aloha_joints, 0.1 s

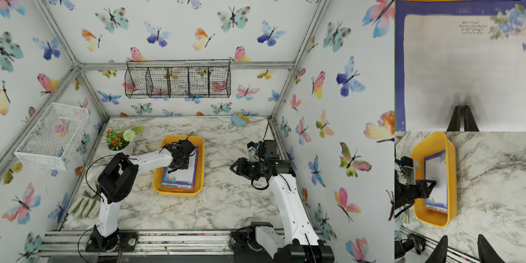R joints -2 62 56 -59 -31 16, 240 -228 204, 40 50 -77, -7 -82 -57, 40. L joints -43 120 84 -37 -16 -35, 359 31 42, 39 1 -92, -10 -99 -6, 8. Camera -120 -65 901, 63 0 -77, -1 -100 -1
[-0.753, 2.096, 1.466, -0.649, -0.271, -0.615, 0.08, -0.036, 1.082, 0.984, -1.028, -0.535, 0.273, 0.42]

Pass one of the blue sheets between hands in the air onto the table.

[-0.755, 2.100, 1.453, -0.658, -0.270, -0.608, 0.08, -0.036, 1.082, 0.984, -1.028, -0.535, 0.273, 0.43]
